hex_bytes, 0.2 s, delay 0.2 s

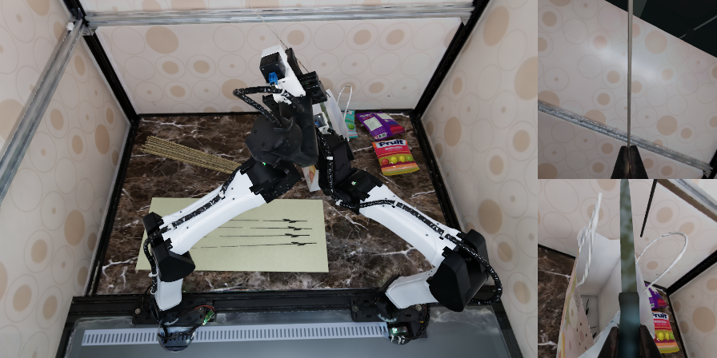R 166 675 561, 15 28 95, 88 -47 0, 17. L 38 377 499, -9 -33 94, 91 -41 -6, 1. Camera 985, 0 85 53, 100 0 0

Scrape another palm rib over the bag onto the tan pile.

800800800800800800FFF7F27FF8008077FB80CFFF
